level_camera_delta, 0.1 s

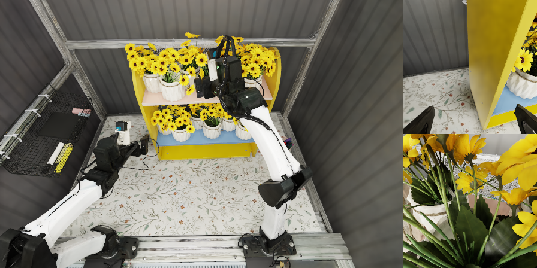R 19 417 593, -34 34 88, 93 0 36, 92. L -283 617 496, 18 25 95, 98 0 -19, 92. Camera 879, -1 78 63, 100 2 0

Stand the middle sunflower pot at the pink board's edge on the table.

R497511506496499497498 L533444484491506502500
